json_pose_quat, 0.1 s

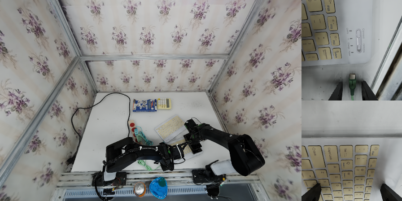R 186 -232 20, -2 0 -100, -95 -31 2, 90. L 80 -43 16, 4 -12 -99, -97 -25 -1, 26. Camera -131 71 892, 65 -3 -76, -3 -100 1
{"right": {"position": [0.186, -0.232, 0.020], "rotation": [0.007, 0.808, -0.589, -0.007], "gripper": 0.090}, "left": {"position": [0.080, -0.043, 0.016], "rotation": [0.036, 0.790, -0.610, 0.053], "gripper": 0.026}}

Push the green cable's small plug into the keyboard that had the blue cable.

{"right": {"position": [0.188, -0.232, 0.010], "rotation": [0.001, 0.811, -0.586, -0.002]}, "left": {"position": [0.080, -0.042, 0.016], "rotation": [0.036, 0.787, -0.614, 0.053], "gripper": 0.000}}
